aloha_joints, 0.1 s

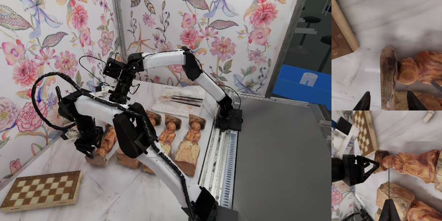R joints 28 136 133 -56 -31 35, 458 43 172, 15 66 -73, 9 -75 -66, 2. L joints -13 143 140 -87 0 -22, 464 198 90, -1 0 -100, 16 -99 0, 53. Camera 11 595 675, 28 -75 -59, -94 -34 -1
[-0.223, 2.500, 2.442, -1.525, 0.008, -0.387, 0.55, 0.495, 2.366, 2.317, -0.974, -0.548, 0.614, 0.02]

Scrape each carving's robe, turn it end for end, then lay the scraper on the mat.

[-0.222, 2.500, 2.395, -1.486, 0.005, -0.377, 0.54, 0.494, 2.371, 2.331, -1.005, -0.553, 0.610, 0.00]
